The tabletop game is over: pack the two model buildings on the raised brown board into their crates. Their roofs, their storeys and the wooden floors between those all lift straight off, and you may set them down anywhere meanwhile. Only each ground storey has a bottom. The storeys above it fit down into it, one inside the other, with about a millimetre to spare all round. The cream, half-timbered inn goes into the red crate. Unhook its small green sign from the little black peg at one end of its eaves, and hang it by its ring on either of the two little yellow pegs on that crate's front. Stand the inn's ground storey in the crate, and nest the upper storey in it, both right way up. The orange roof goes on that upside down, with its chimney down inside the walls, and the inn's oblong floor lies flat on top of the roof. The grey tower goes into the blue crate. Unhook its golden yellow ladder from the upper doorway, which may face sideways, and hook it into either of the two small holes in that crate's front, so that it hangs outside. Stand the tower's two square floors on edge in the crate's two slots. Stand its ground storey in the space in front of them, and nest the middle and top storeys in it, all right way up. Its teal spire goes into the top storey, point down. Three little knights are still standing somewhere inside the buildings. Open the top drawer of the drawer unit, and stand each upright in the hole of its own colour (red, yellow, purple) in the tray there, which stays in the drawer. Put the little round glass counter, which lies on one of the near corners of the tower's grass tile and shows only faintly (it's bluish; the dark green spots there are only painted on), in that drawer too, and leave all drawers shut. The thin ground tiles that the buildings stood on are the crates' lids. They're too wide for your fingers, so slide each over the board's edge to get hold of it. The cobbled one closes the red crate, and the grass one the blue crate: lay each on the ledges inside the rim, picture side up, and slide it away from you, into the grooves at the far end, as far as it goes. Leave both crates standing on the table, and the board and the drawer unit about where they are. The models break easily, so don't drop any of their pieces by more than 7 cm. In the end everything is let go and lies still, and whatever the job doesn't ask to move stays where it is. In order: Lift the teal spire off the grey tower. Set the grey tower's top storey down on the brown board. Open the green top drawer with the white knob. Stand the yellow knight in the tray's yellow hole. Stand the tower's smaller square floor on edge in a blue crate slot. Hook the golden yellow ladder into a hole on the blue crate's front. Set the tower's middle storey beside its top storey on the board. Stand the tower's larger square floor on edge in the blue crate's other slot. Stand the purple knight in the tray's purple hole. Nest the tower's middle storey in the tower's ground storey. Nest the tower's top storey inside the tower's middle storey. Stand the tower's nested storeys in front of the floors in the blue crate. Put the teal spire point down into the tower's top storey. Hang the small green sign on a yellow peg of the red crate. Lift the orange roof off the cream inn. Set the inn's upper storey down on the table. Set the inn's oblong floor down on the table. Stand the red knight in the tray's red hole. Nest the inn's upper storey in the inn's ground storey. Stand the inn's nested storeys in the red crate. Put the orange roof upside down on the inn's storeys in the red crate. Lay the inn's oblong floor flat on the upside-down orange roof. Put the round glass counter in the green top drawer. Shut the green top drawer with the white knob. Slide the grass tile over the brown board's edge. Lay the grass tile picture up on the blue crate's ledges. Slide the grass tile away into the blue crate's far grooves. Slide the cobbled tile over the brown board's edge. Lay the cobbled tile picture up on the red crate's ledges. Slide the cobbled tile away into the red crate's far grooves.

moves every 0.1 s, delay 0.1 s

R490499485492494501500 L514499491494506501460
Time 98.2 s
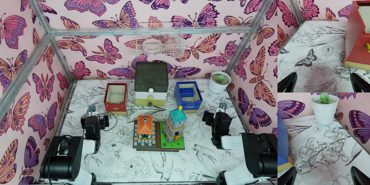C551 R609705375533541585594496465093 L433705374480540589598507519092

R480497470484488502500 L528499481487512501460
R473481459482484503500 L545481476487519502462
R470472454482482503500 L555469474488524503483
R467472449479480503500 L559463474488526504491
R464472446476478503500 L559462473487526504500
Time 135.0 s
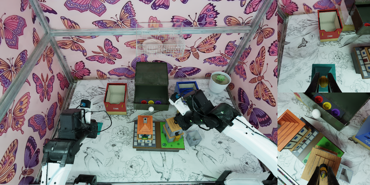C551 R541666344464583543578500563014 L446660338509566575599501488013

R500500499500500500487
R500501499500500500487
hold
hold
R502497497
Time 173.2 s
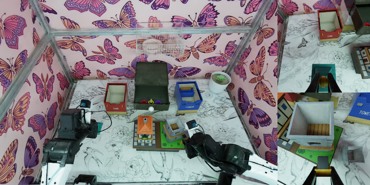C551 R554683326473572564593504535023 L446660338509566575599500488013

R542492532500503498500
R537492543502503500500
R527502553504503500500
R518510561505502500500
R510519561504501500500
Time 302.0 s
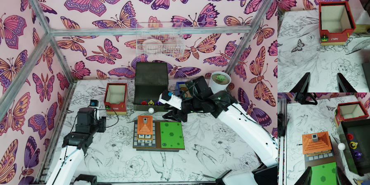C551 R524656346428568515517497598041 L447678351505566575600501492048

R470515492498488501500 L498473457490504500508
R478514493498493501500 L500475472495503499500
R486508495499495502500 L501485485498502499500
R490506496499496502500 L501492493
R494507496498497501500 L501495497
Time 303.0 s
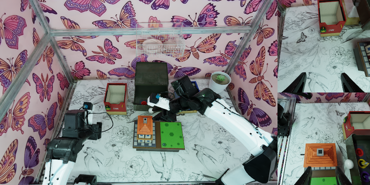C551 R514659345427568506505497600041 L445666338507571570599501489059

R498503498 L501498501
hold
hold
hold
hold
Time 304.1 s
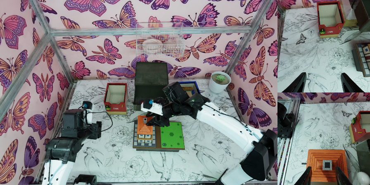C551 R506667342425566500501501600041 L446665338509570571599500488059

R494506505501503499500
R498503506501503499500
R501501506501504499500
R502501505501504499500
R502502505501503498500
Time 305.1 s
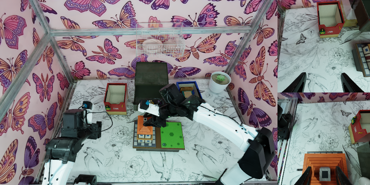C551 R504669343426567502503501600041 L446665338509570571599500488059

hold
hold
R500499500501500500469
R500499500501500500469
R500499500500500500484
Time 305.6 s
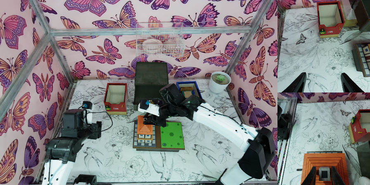C551 R504669343426567502504501600021 L446665338509570571599500488059

R501499499500499500495
R500499499500499500495
R500499499500499500495
R500499499500500500505
hold
R502496498
R503493496
R505485498500501500500
R507476500500503500500
R516473502501509501500
R523472504502514502500
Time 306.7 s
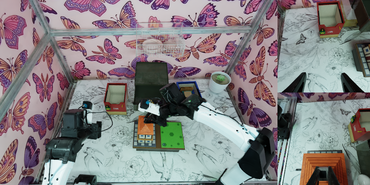C551 R505668343427568503505501600016 L446665338509570571599500488059

R541476503501523501500
R555479503500530501500
R571482501499537500500
R579482501500542500500
R584484501500544500500
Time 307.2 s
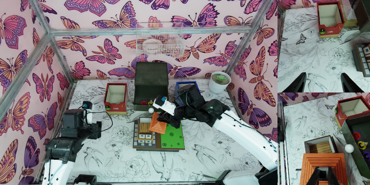C551 R523661342431569524534501594016 L446665338509570571599500488059

R585488501500545501500
R584496501500544501500
R584502500499543500500
R582506500500542500500
R581507500500542500500
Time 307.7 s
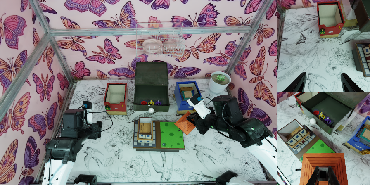C551 R556657340454568557578500562016 L446665338509570571599500488059

R573508499501537500500
R565507500501533500500
R548505501502525500500
R535502502502518500500
R520499503503510500500
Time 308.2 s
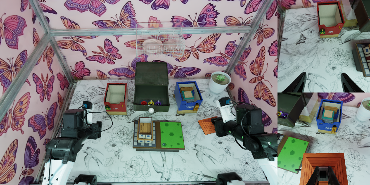C551 R582661339484569571597500522016 L446665338509570571599500488059

R511497503503506500500
R504496503503503500500
R502495503504502500500
R502495503504502500500
R503495503504502500500
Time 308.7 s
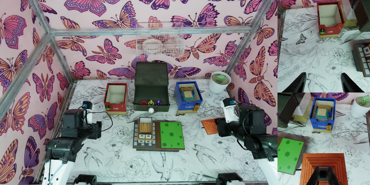C551 R586662339488569571599500517016 L446665338509570571599500488059

R502494504504502500500
R501494504503501500500
R501496504
R501497502
R500498502
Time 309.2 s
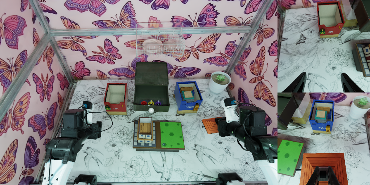C551 R586661339489568573599500516016 L446665338509570571599500488059

hold
hold
hold
hold
L508499499498494500525
L517498498495487500525
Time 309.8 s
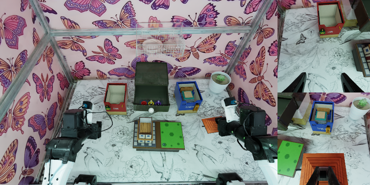C551 R586661340489567573599500516016 L446665338508570571599500489065

L537495497493487499513
L544490497492486499500
L551487497492485499500
L554487496491485499500
L557488495490486500500
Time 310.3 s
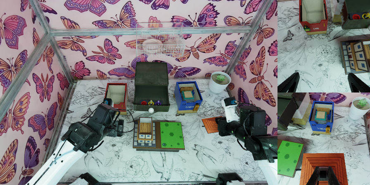C551 R586661340489567573599500515016 L469664338508578562599499487084

L557489494489487501500
L553487494491489501500
L550488495492491502500
L538495498495493502500
L530501501497495501500
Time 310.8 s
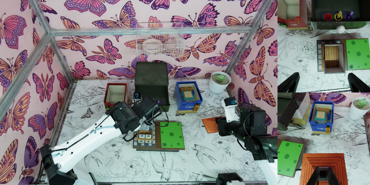C551 R586661340489567573599500515016 L498661339506586551600497492084

L514513504498495502500
L507518507500496502500
L500520505500497502500
L495521502499497504500
L495513501500498503500
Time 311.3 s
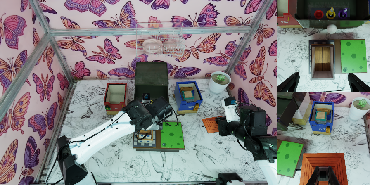C551 R586660340489567574599500515016 L505667340504587549600498495084

L495505501500498502500
L495501501
L495500500500498502500
L495500500500498502500
L495500499
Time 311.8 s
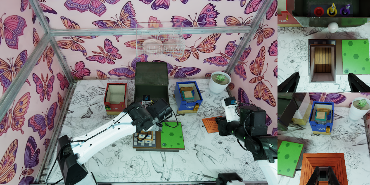C551 R586660340489567574599500515016 L505669341504587549600498495084

L495500499
L495500499
L495500500
L496500500
L498500500
hold
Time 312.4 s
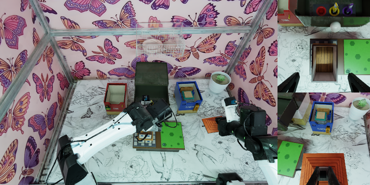C551 R586660340489567574599500515016 L504669340502587549600500496084

hold
hold
hold
L506509507502501498500
L511518513504501496500
L509526514503501497500
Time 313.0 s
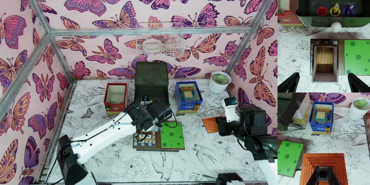C551 R586660340489567574599500515016 L504670341502587549600500497084

L507527513502501498500
L505520510
L503517506501502500500
L503511504
L504506503
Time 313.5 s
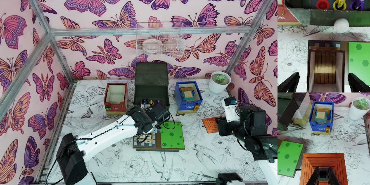C551 R586660340489567573599500515016 L504679344501587550600500499084

L503504503
L502504502
L502504501
L502504501
L501504501
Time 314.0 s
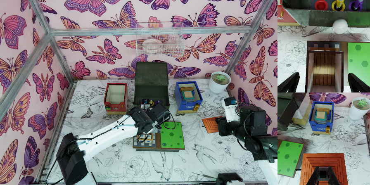C551 R586660340489567573599500515016 L505680344502587550600499498084

L501503501
hold
hold
hold
hold
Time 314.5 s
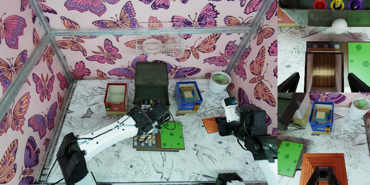C551 R586660340489567573599500515016 L505681344502586550600500496084

hold
L500500499500500500475
L500500499500500499475
L500500499500500499487
L500500499499500500494
L500500499499500500494
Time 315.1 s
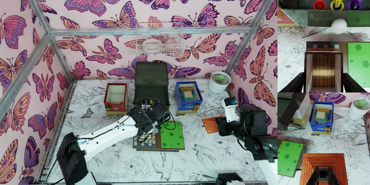C551 R586660340489567573599500515016 L505681344502586550600500496065

L500500499500500500494
L500500499500500500504
hold
L498497498
L495494496
L494483496
L493472495
L495465496
L499461499
L499467500501502497500
L498474500501503498500
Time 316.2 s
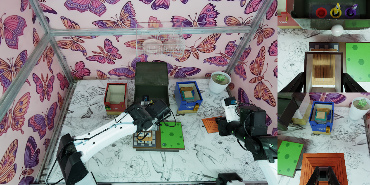C551 R586660340489567573599500515016 L504672344502586551600500496065

L493485499500506499500
L490487500501508498500
L484490499502513497500
L480494498503516497500
L468500498504522497500
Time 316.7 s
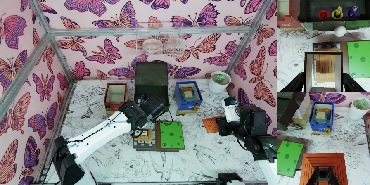C551 R586660340489567573599500515016 L499671344505587549599501490065

L460504501505526496500
L455517504507526496500
L459524506509526496500
L475536508509522496500
L488540511509517496500
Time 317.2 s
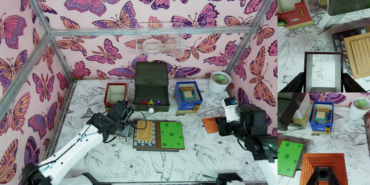C551 R586660340489567573599500515016 L475684342513588546596501471065

L500538513509514495500
L504534514510511494500
L506526515511508494500
L507522516510506494500
L509516516509504494500
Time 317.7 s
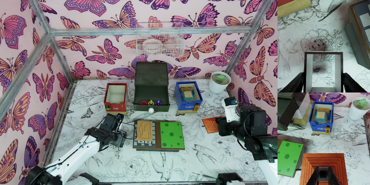C551 R586660340489567573599500515016 L468706340516589542592502461065

L509515515508503495500
L508511511506503496500
L507508508504502497500
L507502508504502497500
L505501505502502498500
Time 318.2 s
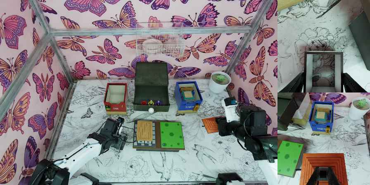C551 R586660340489567573599500515016 L469714342518587545592501460065

L504500502
L503500501
L503500501
L503500501
L503500501
L502500501
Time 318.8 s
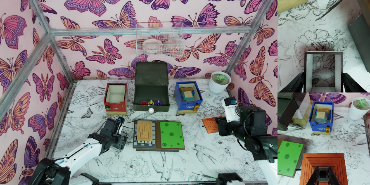C551 R586660340489567573599500515016 L469715342519587546591501459065

L502500501
hold
L502500500501500499516
L501500500500500499516
L501499500500500499511
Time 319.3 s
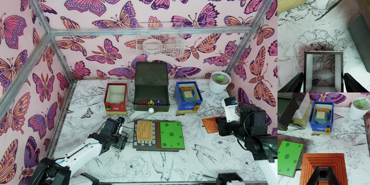C551 R586660340489567573599500515016 L469715342520587545591501459075

L502496502
L502496503
L502496503
L497485495498499501500
L493475486495499503500
L494457485495497502500
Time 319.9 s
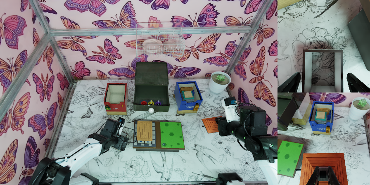C551 R586660340489567573599500515016 L469714341520588544591500458080

L495447486496495502500
L500442488496490502500
L503441489496487503500
L513445490497482503500
L518451492498478503500
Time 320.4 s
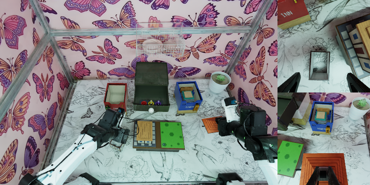C551 R586660340489567573599500515016 L473690341520586547593499463080

L530466491497475503512
L536476492497473502512
L538482493498474502507
L537483495500475502500
L532488499501479501500
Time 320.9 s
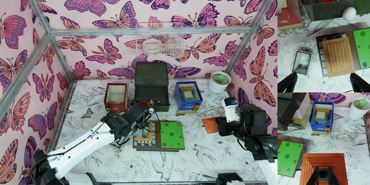C551 R586660340489567573599500515016 L494676339512587548598497480092

L528493502502483501500
L515508506502487502500
L508518510502490502500
L498522508502493503500
L494522506502495504500
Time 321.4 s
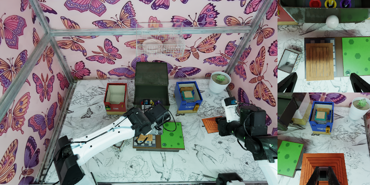C551 R586660340489567573599500515016 L506676340507587549600496493092

L492516504502497505500
L494508503502497504500
L494504504502497503500
L493503503502497504500
L493504503502497504500
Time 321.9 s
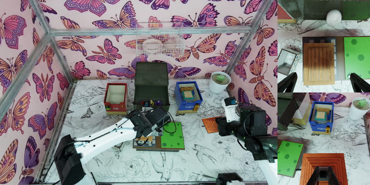C551 R586660340489567573599500515016 L507680340507587549600496494092

L493504503502497504500
L493504502501498504500
L495503501501498503500
L496502500
L497501499
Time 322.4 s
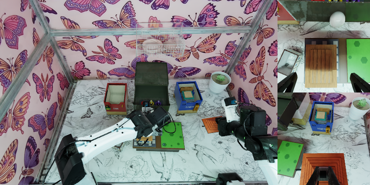C551 R586660340489567573599500515016 L505681341503586550600499496092

L498501498
L499500498
hold
hold
hold
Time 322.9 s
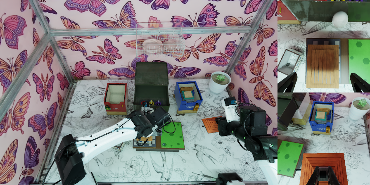C551 R586660340489567573599500515016 L505681341502586551600500497092

hold
hold
L503509504501501498500
L505519508501501496500
L504526509501501497500
L504524511501501497500
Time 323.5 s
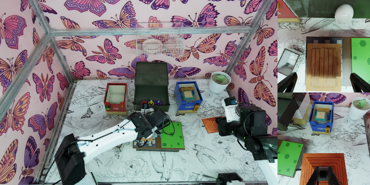C551 R586660340489567574599500515016 L504686341500587550600501497092

L506518509501502497500
L505516507500502498500
L505509505
L505504504500502498500
L505501503500502498500
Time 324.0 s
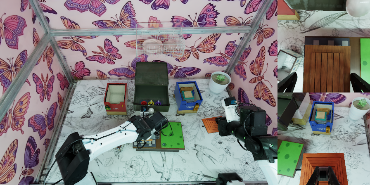C551 R586660340489567574599500515016 L503693343500587550600501498092

L505501502500502498500
L504501502
L504501502
L504501501
L503501500
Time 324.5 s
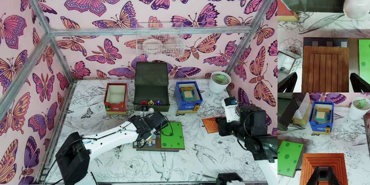C551 R586660340489567574599500515016 L504693344501586551600500498092

L502501500
hold
hold
hold
hold
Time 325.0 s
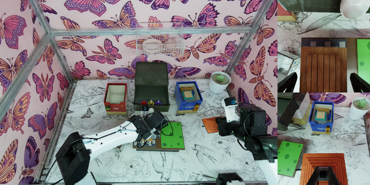C551 R586660340489567574599500515016 L504693344502587550600499497092

L499500500500500500482
L499500500500500500482
L499500500500500500490
L499500500500500500495
L499500500500500500495
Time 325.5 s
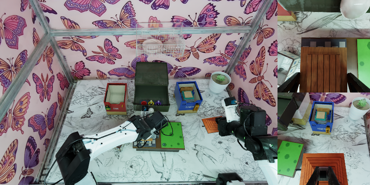C551 R586660340489567574599500515016 L504693344502587550600499496079

L500500500500500500494
L500500500500500500504
hold
L498496499
L497492498501500499500
L497486498
L496479498
L490478500501501499500
L485476502501502498500
L473479504502503498500
L463484503502504499500
L446491502501505500500
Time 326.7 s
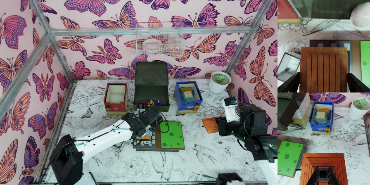C551 R586660340489567574599500515016 L497689345503587550600499496079

L436492504501506500500
L430490508503506499500
L431488511504507498500
L436498515507507498500
L439509519508506499500
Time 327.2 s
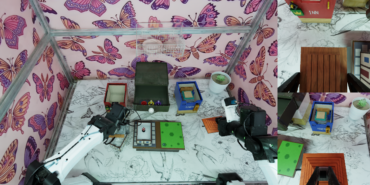C551 R586660340489567574599500515016 L466689347500587549600500500079

L452526518509506500500
L463534520510505500500
L477537520510506499500
L483534522511505499500
L487530523510504499500
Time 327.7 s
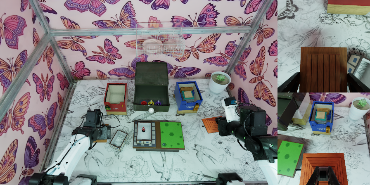C551 R586660340489567574599500515016 L443708347497588547600501503079

L490527521510503499500
L495521520510502499500
L499517518509502499500
L502512515507502499500
L503509511505501499500
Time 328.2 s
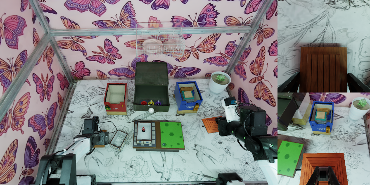C551 R586660340489567574599500515016 L438724347497589546600501503079

L503501511505501499500
L502500507503501499500
L502500505
L502500505
L503499505
